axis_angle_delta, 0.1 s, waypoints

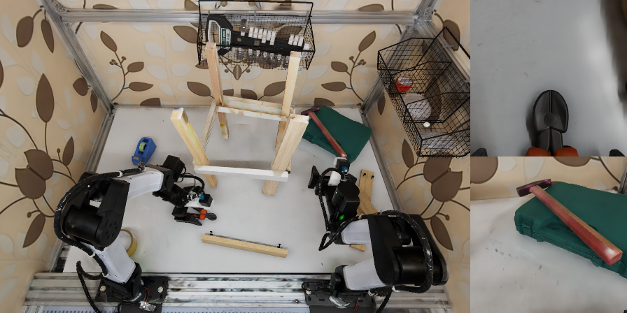R 361 -310 102, 96 -7 -25, -8 -100 -4, 93. L 237 117 23, -17 -63 -76, -96 26 -1, 73. Camera -98 -1 873, 55 1 -83, 2 -100 0

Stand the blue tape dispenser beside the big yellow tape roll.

right position: 0.0 0.0 0.0
left position: 0.0 0.2 -0.2; rotation: 0.94 -0.09 -0.32 0.6; gripper: 7.5
